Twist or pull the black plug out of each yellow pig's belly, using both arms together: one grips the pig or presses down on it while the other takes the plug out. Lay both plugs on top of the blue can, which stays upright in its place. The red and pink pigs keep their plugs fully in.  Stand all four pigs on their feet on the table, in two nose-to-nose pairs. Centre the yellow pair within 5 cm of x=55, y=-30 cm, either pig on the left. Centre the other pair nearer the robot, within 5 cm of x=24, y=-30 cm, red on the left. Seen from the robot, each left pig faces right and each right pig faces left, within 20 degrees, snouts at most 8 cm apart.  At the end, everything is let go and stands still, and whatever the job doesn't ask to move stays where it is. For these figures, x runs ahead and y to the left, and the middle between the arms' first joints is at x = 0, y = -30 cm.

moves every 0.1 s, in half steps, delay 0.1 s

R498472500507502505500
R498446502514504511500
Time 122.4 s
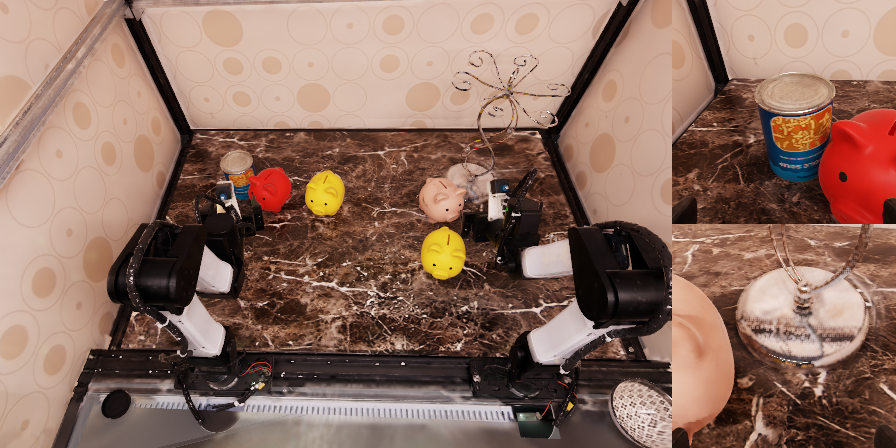C556 R587695389493549587600500508095 L435681390484516597599508515096

R474400497522504523500
R451368490529502530500
R408376478522492533500
R382402469514484533500
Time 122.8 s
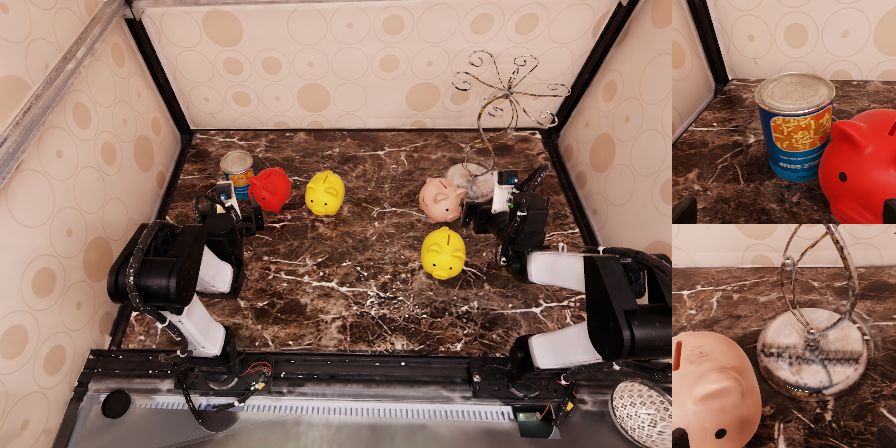C556 R580677388487534593599510511095 L435681390484516597599508515096

R363438471496480530500
R359452479484478528500
R358456505472482529500
R359458525461484531500
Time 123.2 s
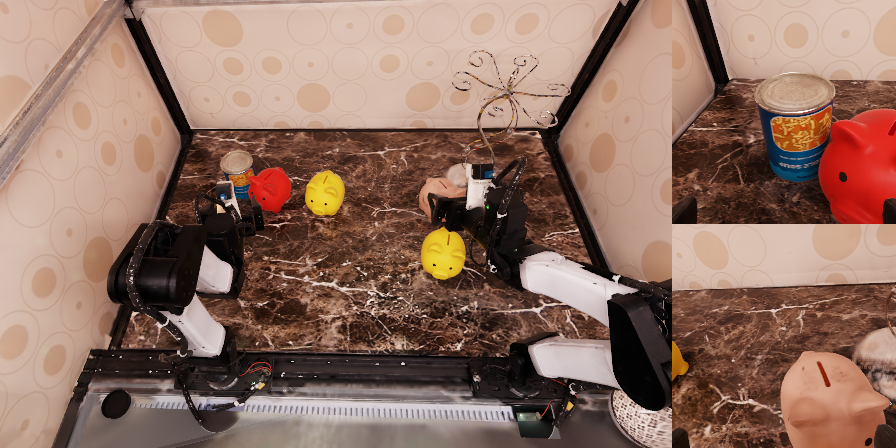C556 R558669383469534589594522525095 L435681390484516597599508515096

R359480544445490530500
R358500548433492530500
R359520544423496530500
R360536538415498528500
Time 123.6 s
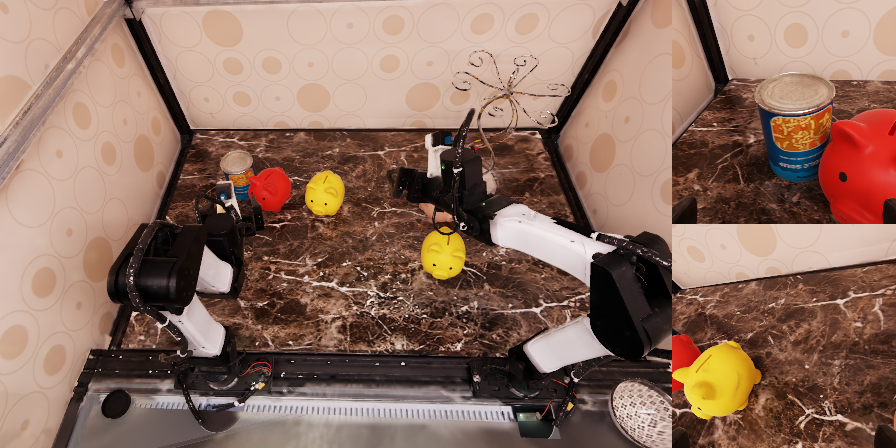C556 R534663393457547577588542524095 L435681390484516597599508515096

R368554527410502525500
R374568518408506523500
R400574501413510518500
R421574489420512513500
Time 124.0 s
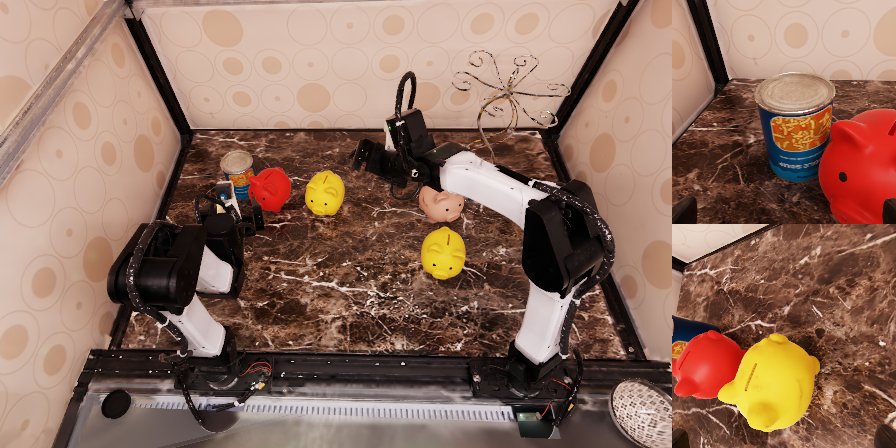C556 R509669404449568552580560500095 L435681390484516597599508515096

R449560478435510508500
R466544477452508505500
R482526476469504502500
R487514481482502500500
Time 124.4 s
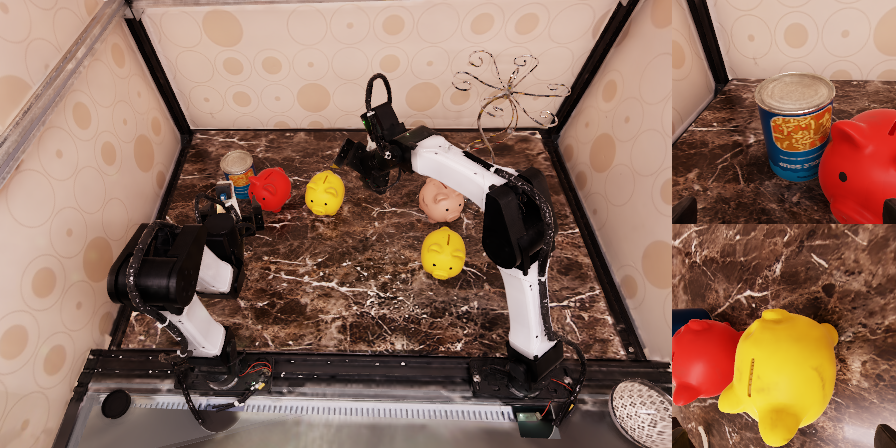C556 R504677403448577537577561482095 L435681390484516597599508515096

R488506488490500500500
R487502491494498501500
R489502494
R489504496
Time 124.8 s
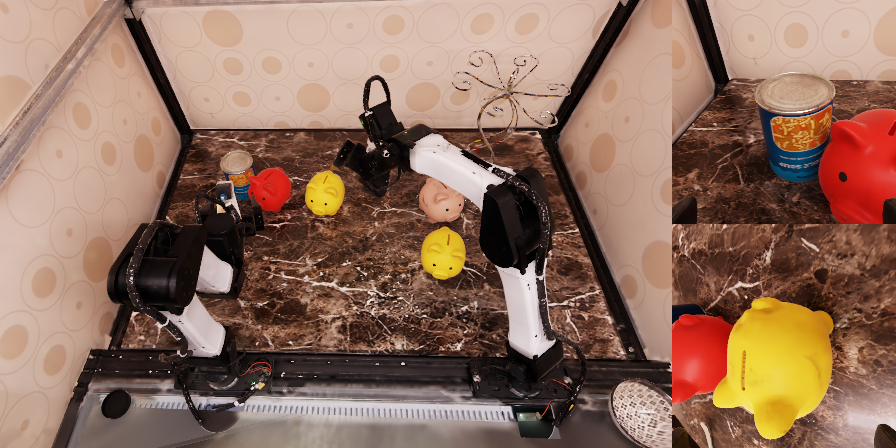C556 R503677401449579534577560477095 L435681390484516597599508515096

R491504496
R492502498
hold
hold
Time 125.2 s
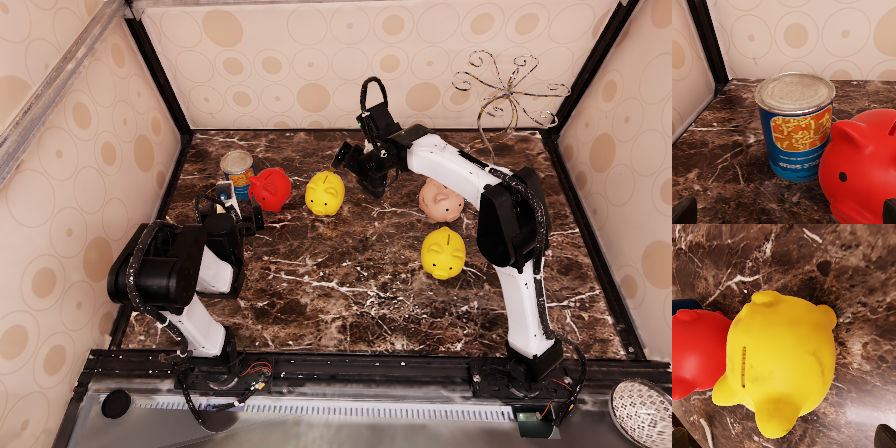C556 R502678401448579532577559477095 L435681390484516597599508515096

hold
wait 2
R492514509502496500500
R482530517502492500500
R469550524502486500500
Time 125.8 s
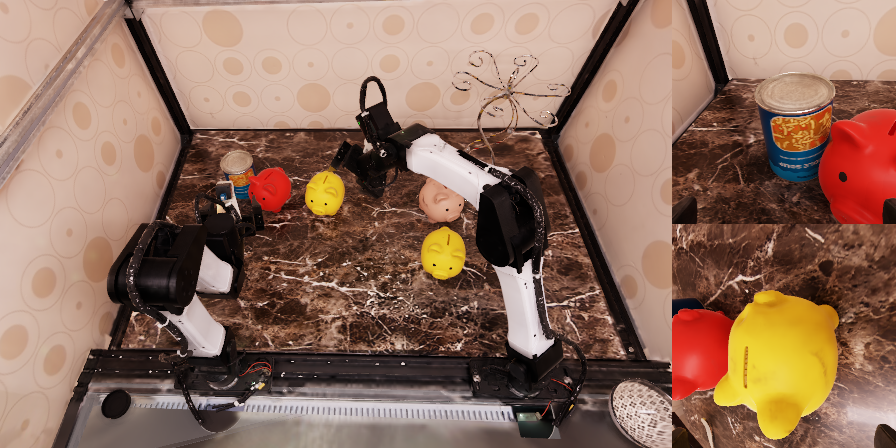C556 R502679401448579531577559478095 L435681390484516597599508515096

R459562531504482501500
R459552525504484501500
R464536517506490503500
R469516510507492503500
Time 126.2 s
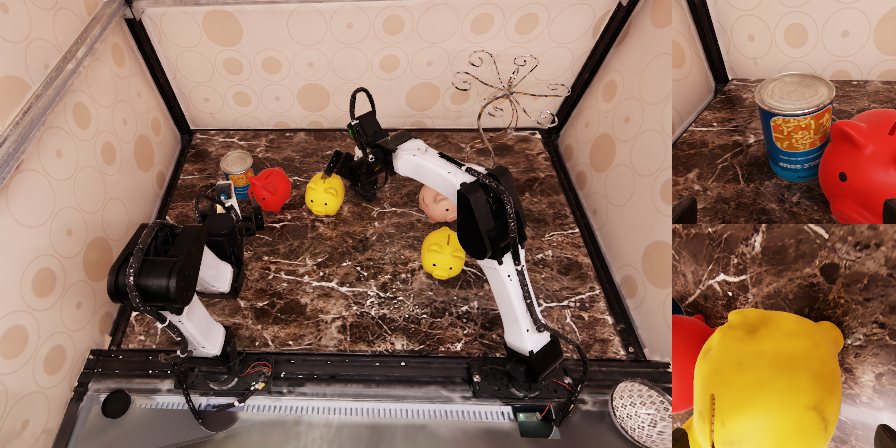C556 R497690405448581527579558480095 L435681390484516597599508515096

R472506509509494504500
R477504512509496504500
R481508513507498503500
R486508511506498501500
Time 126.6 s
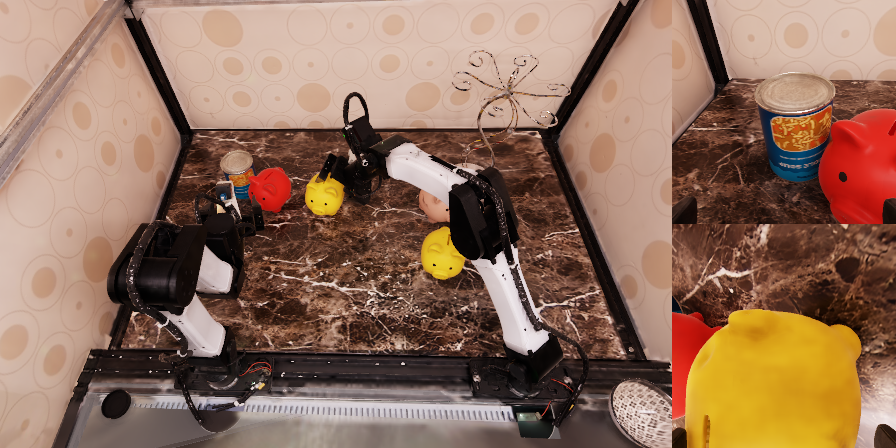C556 R493692405446580526579559482095 L435681390484516597599508515096

R488508512
R490508508
R493506505
R495504505
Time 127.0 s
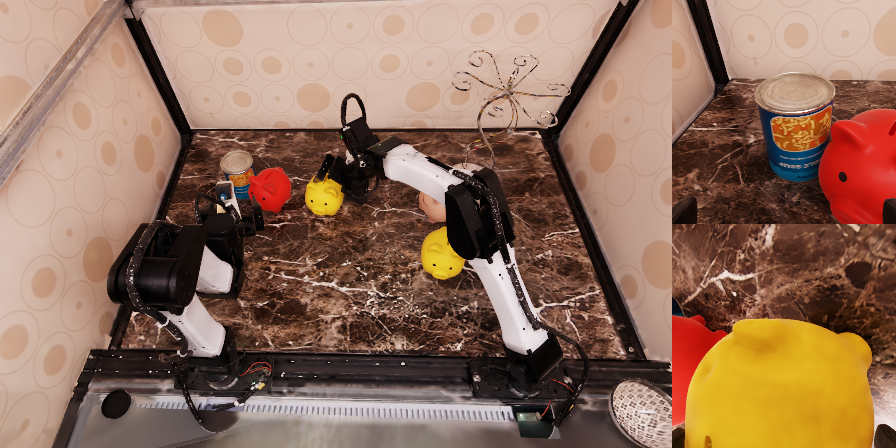C556 R492693406446580527579559483095 L435681390484516597599508515096

R495504505
R497504506
R497502504
R497502504
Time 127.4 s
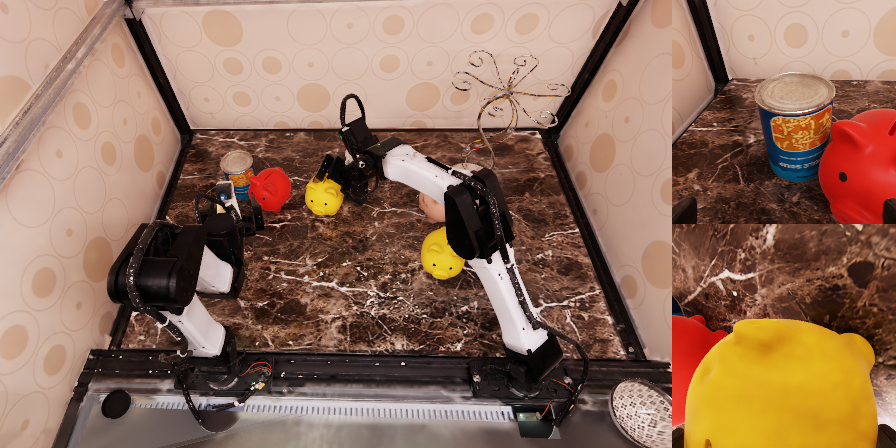C556 R491694406445579527579560483095 L435681390484516597599508515096

R499502504
hold
R500502502502500500486
R500502500502500500486
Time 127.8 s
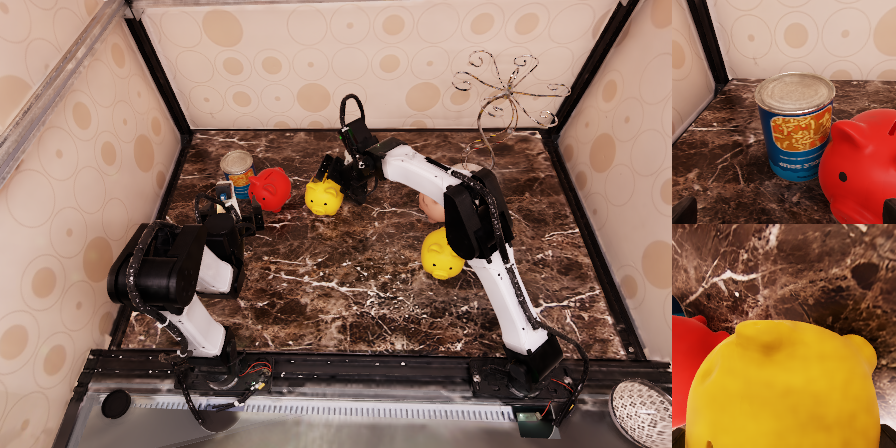C556 R491694406445579527579560484093 L435681390484516597599508515096

R500502500500500500488
R500502498500500500490
R500502498500500500490
R502502498500500500491
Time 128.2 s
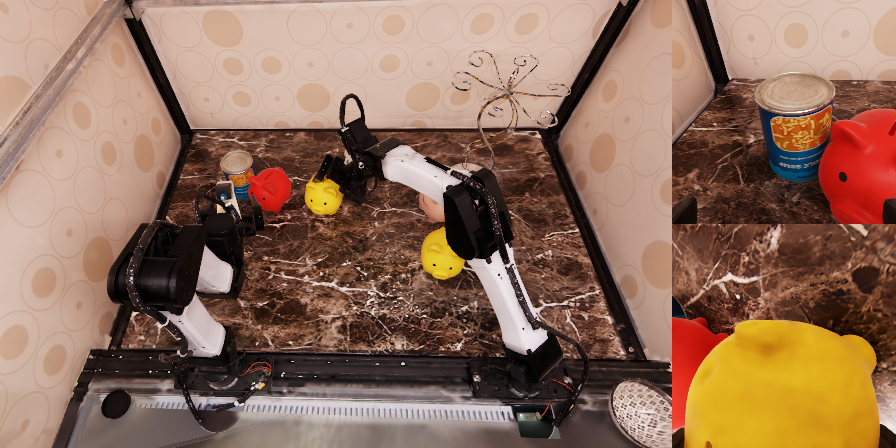C556 R491694407445579528578560484091 L435681390484516597599508515096

hold
R503502496
R503502494
R503502494
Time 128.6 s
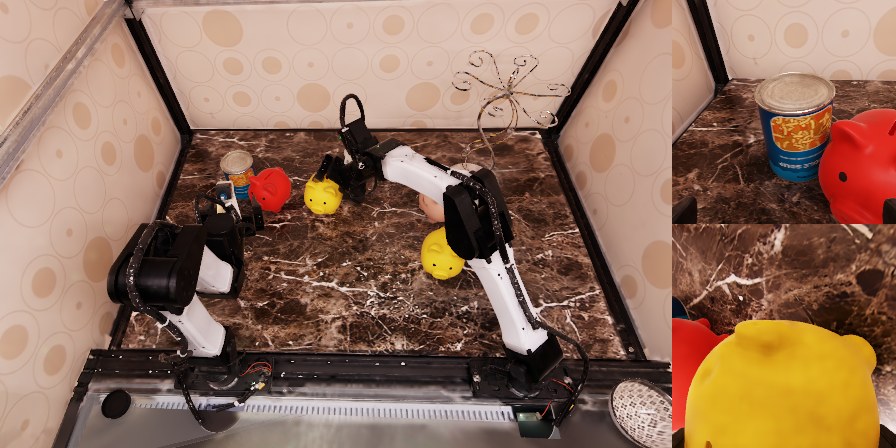C556 R491694407445578528578561485091 L435681390484516597599508515096

R503502494
R505502495
R505502495
R503502494
R503502494
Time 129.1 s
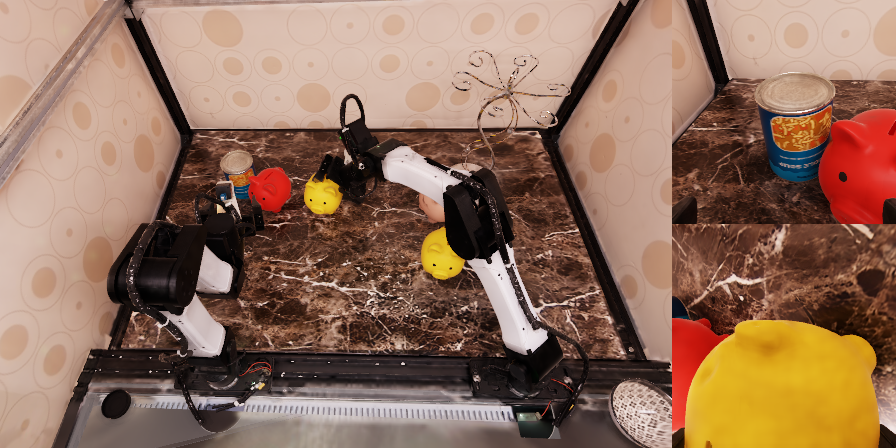C556 R491694407444578529578561485091 L435681390484516597599508515096

R503502494
R503502494
R503502494
R503502494
R505502497
R503502496
R503502496
R503502496
R503502496
R503502496
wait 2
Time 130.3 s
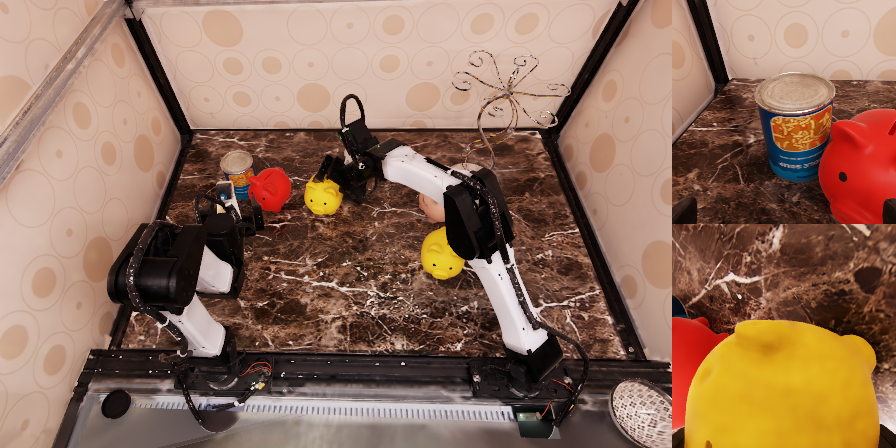C556 R491694406445579528578560485091 L435681390484516597599508515096

hold
hold
R500492500 L521486488505504493460
R500484500 L541472475511506486460
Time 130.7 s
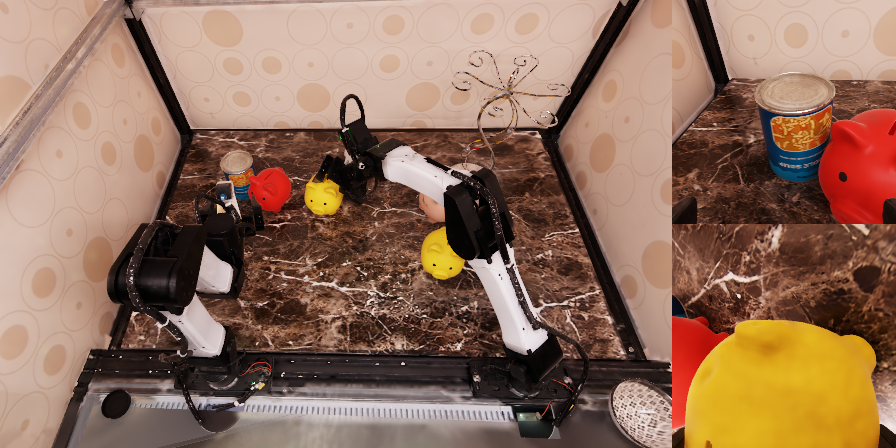C556 R491694406445579528578560485091 L435682390484516597599508515077

R500452498498500502490 L577446452519514473460
R500424498495500505490 L600422438528520463460
R510392478478508518490 L609414430529524455464
R517364467464514536490 L610422428526526452483
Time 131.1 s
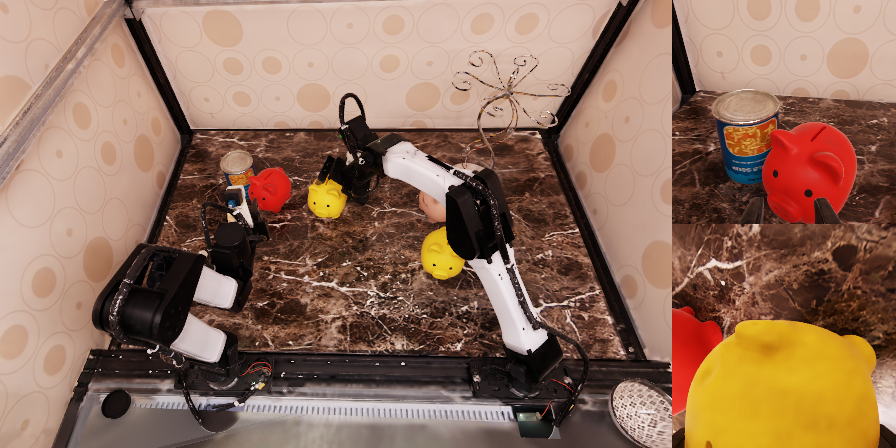C556 R493692403449583522581555480091 L449673382498507600600495503021

R527350446448520545490 L608432429519530453500
R532332439441524552490 L605436431515532454500
R533324433439528553490 L602434428511534455500
R529328422435526552490 L602432426508536457500
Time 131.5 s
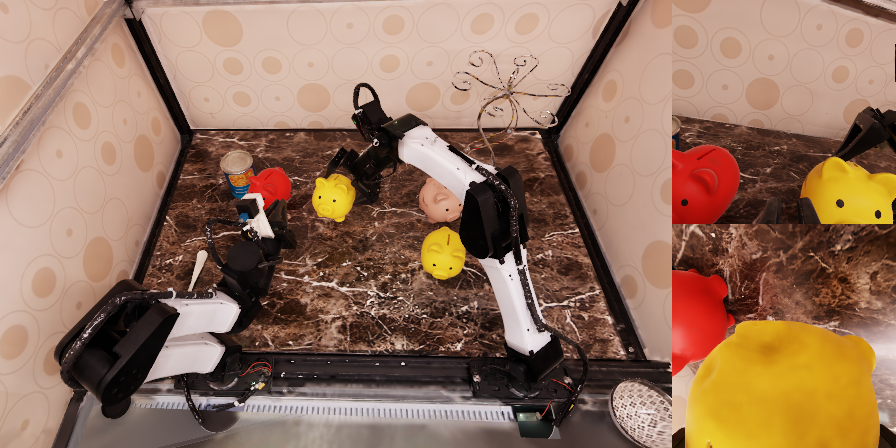C556 R500675392439579502569555452091 L474658369523490597592470475011

R527340412429524549490 L599428421506538458500
R526346409426522547490 L597422419504538458500
R528350410422520546490 L580422424501534462500
R530348410422520544490 L564428431499530465500
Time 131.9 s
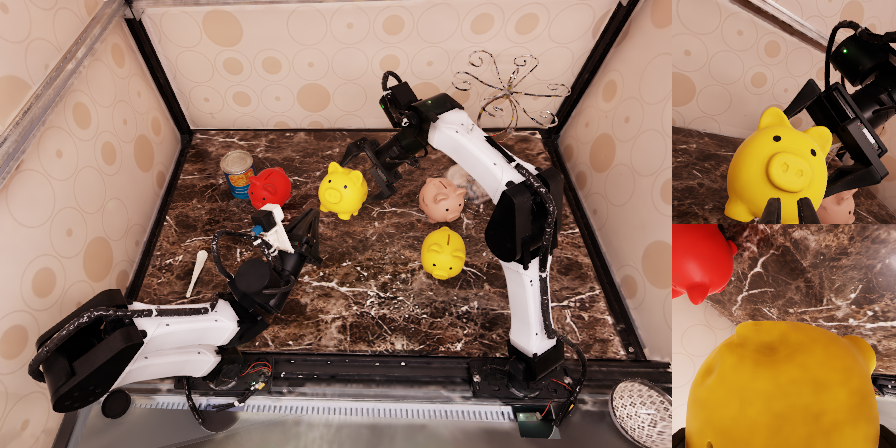C556 R506659379428568487554544428091 L490649356542481589577456454011

R527358422429518541490 L538448452497520475500
R524368431437514539490 L525464468498514481500
R514390450453510534490 L511480486498506489500
R511410465466508528490 L505484495499502494500
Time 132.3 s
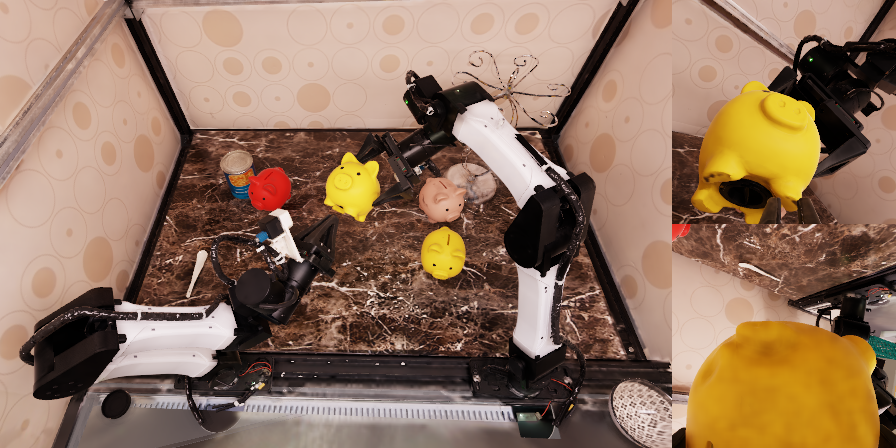C556 R511644367418551473542520411091 L498642347551476583564446445011

R503432482481504523490 L502484498
R501446494492504521490 L502484500
R498452502500502520490 L502484500
R499454506504502519490 L502486500
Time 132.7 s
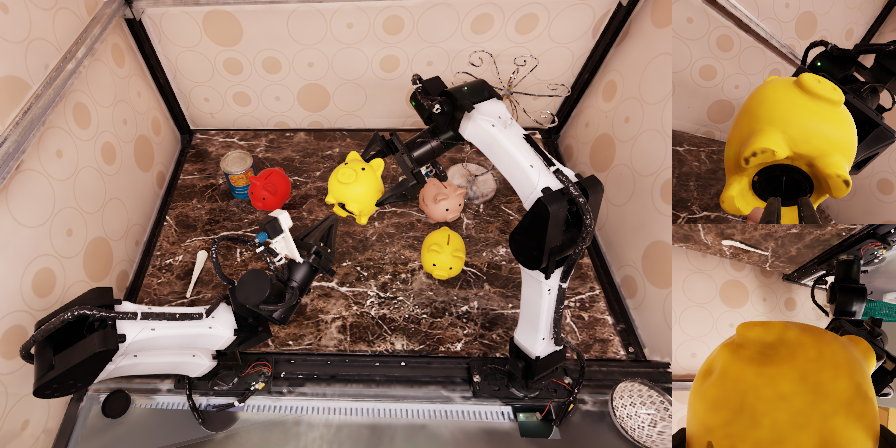C556 R512640363416544469539508408091 L498642347550475583563445445011

R499454506509502518490 L500488500
R498456508509502518490 L500494500
R499458506509502516490
R497468506508500514490
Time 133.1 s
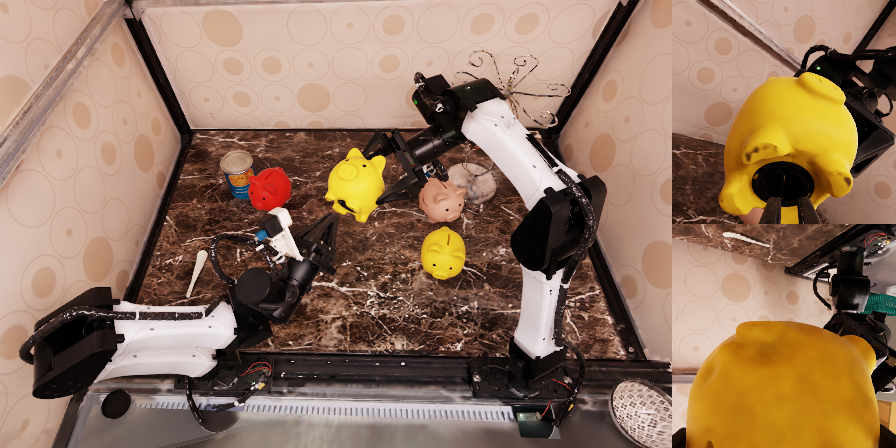C556 R512636364414541470537511408091 L498640347550475583563445445011

R495482503504500509490
R495494505
R497498504
hold
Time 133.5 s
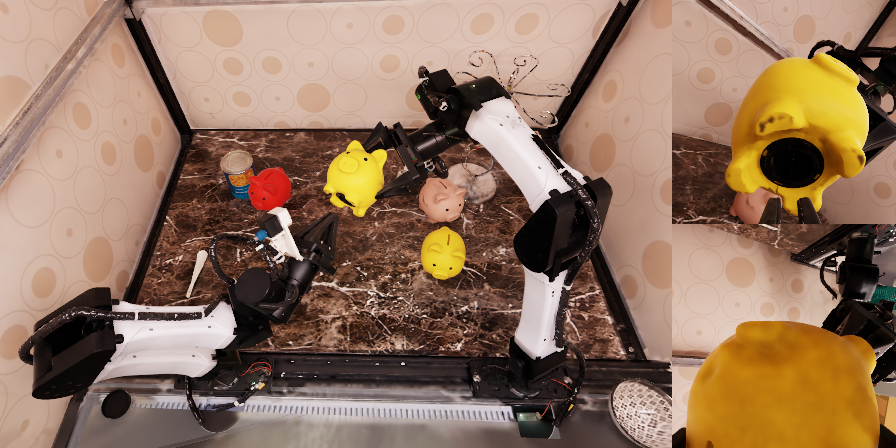C556 R512634364412537470537514408091 L498640347550475583563445445011

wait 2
L507498507502502500500
L513498517504504503500
L515498515504504503500
L518496514506506503500
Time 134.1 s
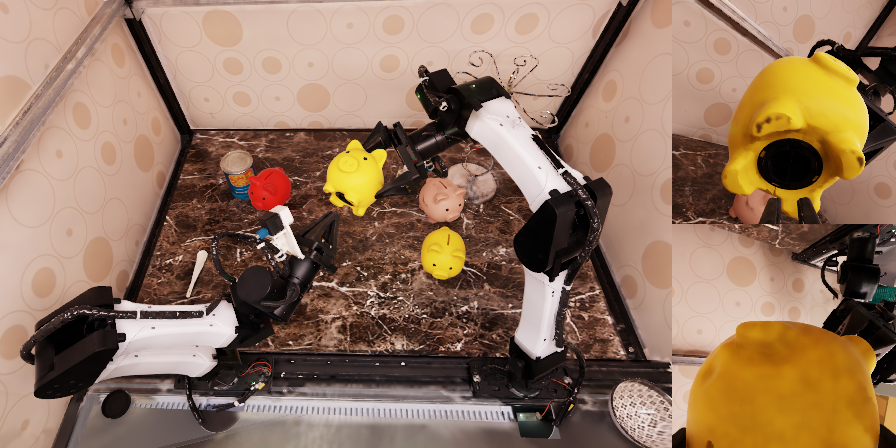C556 R512634364412537471537514408090 L499640348550475583563445445011

L517492509506508501500
L516488513508508500500
L516490511506508499500
L517492509506508499500
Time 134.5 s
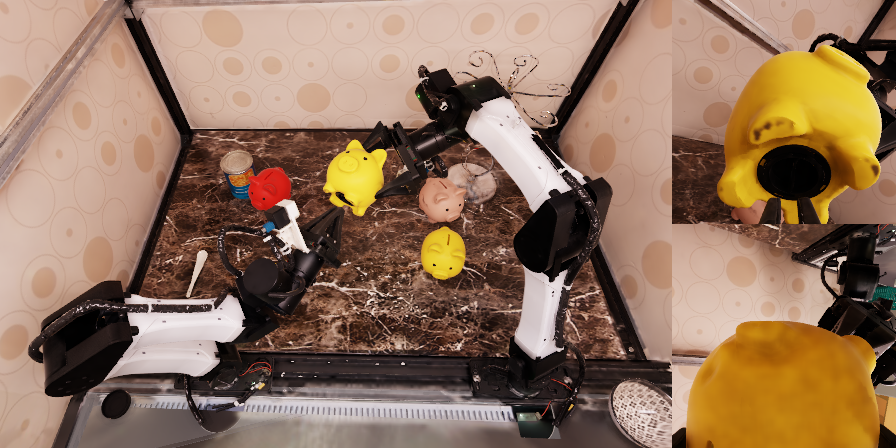C556 R512634364412537471537514408090 L501640351552475582564447444011

L515490509506508499500
L512488511504506499500
L511488508505506497500
L508492502505504497500
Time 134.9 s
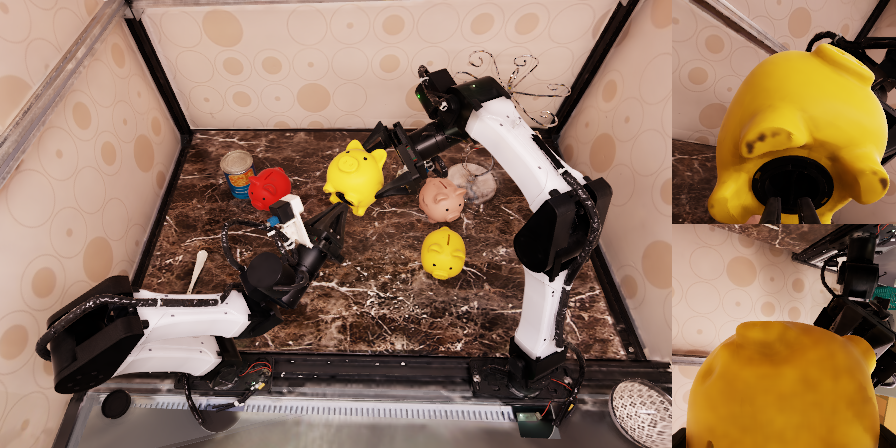C556 R512634364412537471537514408090 L502640353553475581563448442011

L506498501
hold
hold
hold
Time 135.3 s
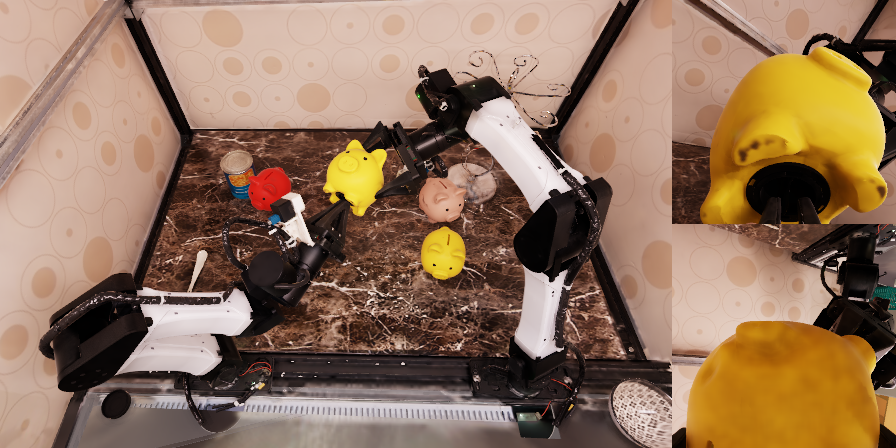C556 R512634364412537471537514408090 L503639353553474581563448442011

hold
hold
hold
L499502504
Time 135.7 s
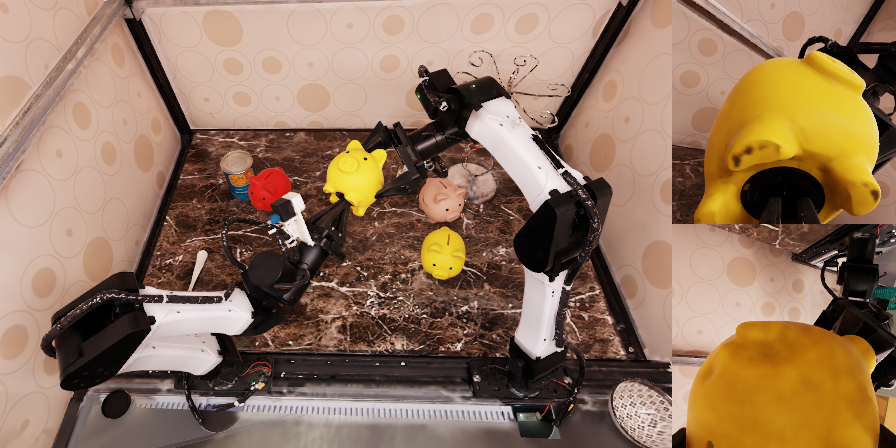C556 R512634364412538471537514408090 L503638353554472580561448440011

L498504508
L500504508
L505502507
L507498507
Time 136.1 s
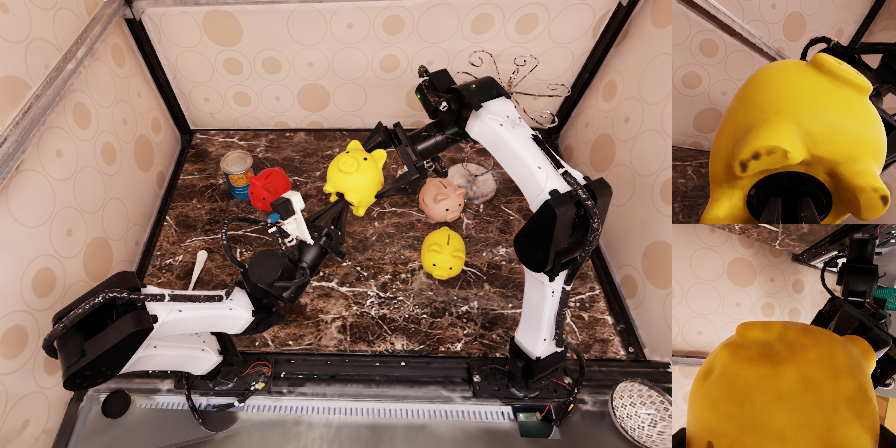C556 R512634364412538471537514408090 L503639354554473580562449441011

L507494507
L506492509
L506494509
L505496507
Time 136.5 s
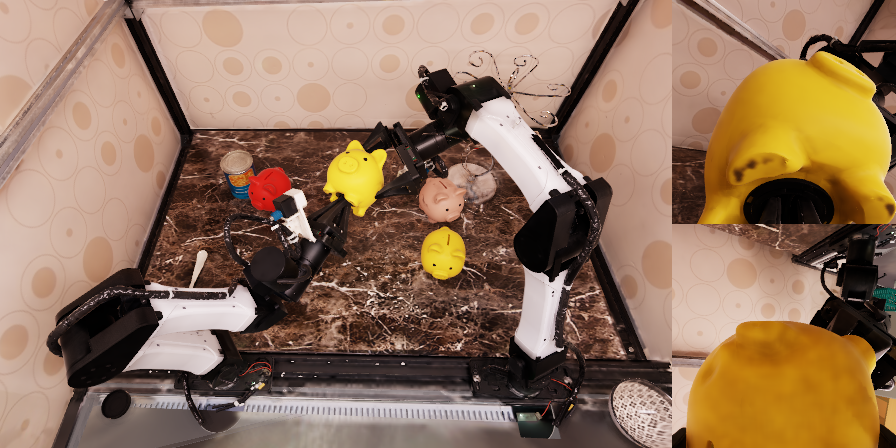C556 R512634364412538471537514408090 L504639355554473580562449440011

L503494505
L501494504
L503494505
L501494504
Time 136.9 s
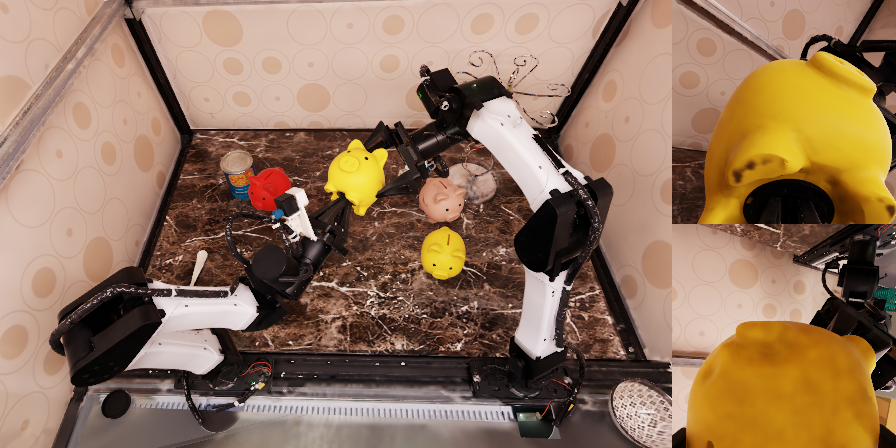C556 R512634365412538471536514408090 L504639356554473579562449440011

L501496504
L502496502498500500490
L502496502498500500490
hold
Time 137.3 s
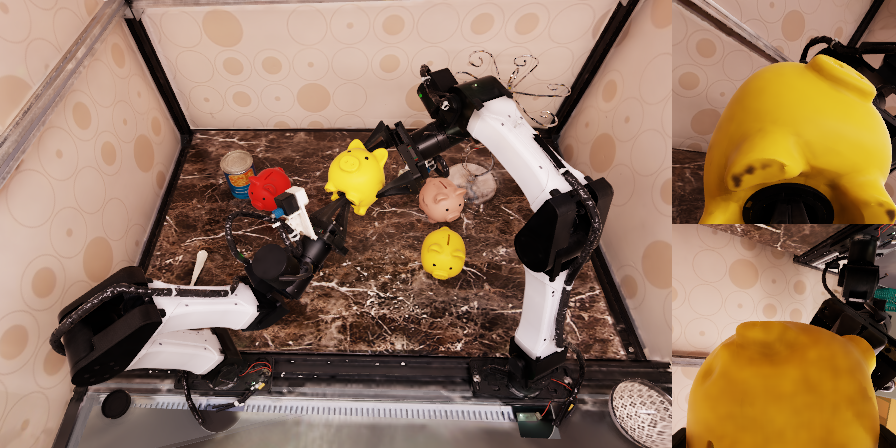C556 R512634365412538472536514408090 L505638356554473579562449440001

hold
hold
hold
L497500495
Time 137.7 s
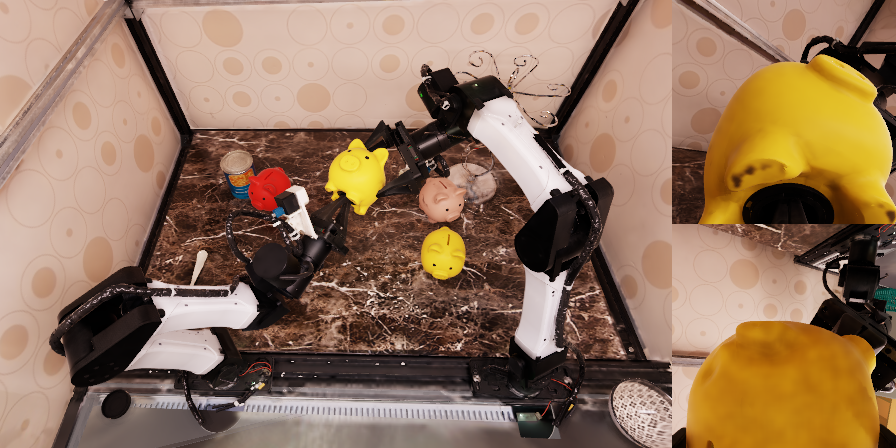C556 R512634365412538472536514408090 L505638356554473580562449440000

L494502491
L487506481
L481510474
L475514473
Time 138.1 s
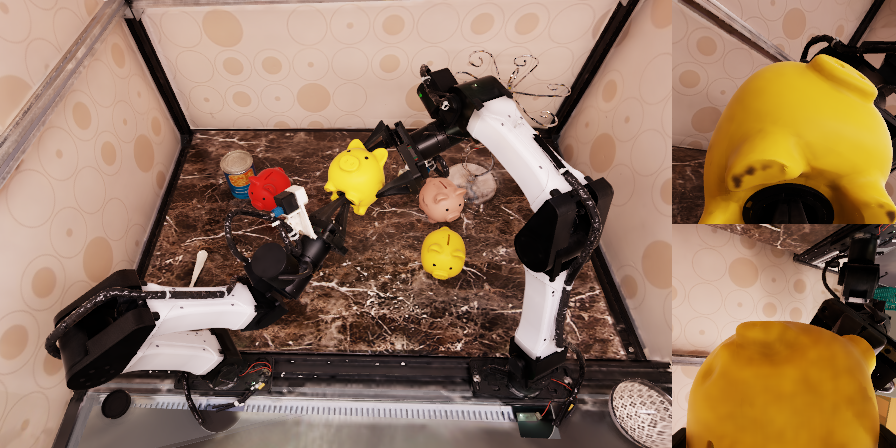C556 R511633364412537470537514408090 L504638355555473579562449440000

R505504507 L477516473
R508504512 L480518478
R509504516504504499490 L480522480
R510506520507504497490 L479524482
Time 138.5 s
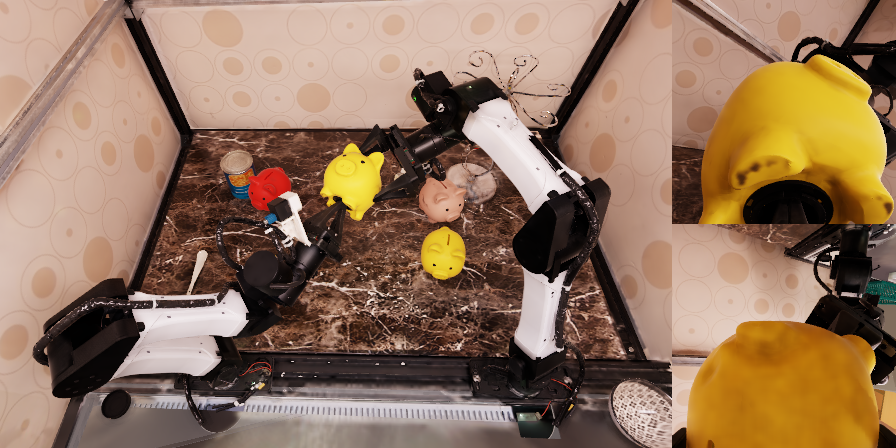C556 R510633362413536468539512409090 L502638352555472579560448439000

R507504516506504499490 L479524482
R498502502 L481522484499496504500
R493500497 L484522489499496504500
R491500492 L489522494499496506500
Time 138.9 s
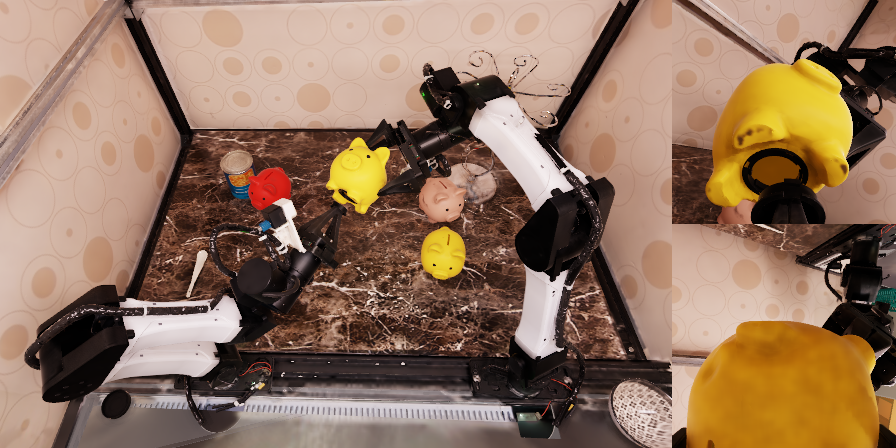C556 R513634366412538473535515407090 L500638349555471578559447439000

R494500491 L492524498498496508500
R495500493 L494526499498496508500
L494524499498496508500
L494524499498496508500
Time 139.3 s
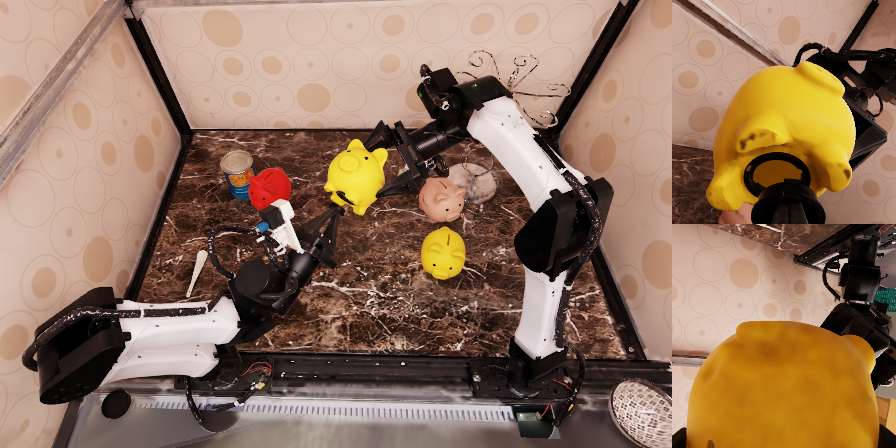C556 R512634365412538472536515408090 L499638349555471579559447439001

L494518499499496506500
L496510499
L498504500
hold
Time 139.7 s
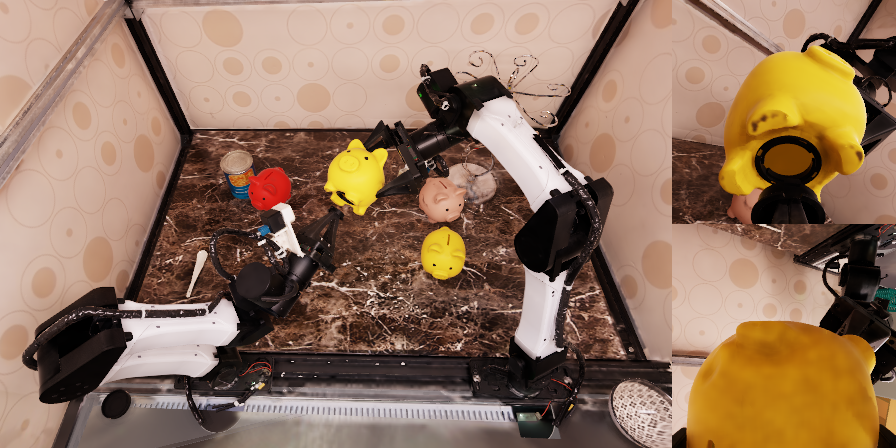C556 R512634365412538472536515408090 L499641349554474580562449441001

hold
hold
R503520515506504489490
R508538530512510478490
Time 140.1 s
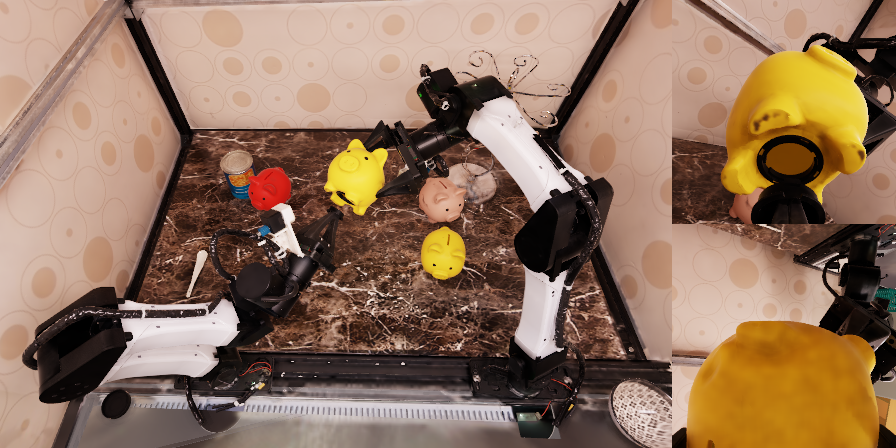C556 R512634365412538472536515408090 L499641349554474580562449441001

R518568565522520459490 L497504526497494507500
R526594595531530445490 L491510555493486517500
R537608621537538436490 L476518603481474535500
R544614641540544432490 L467522636472468548500
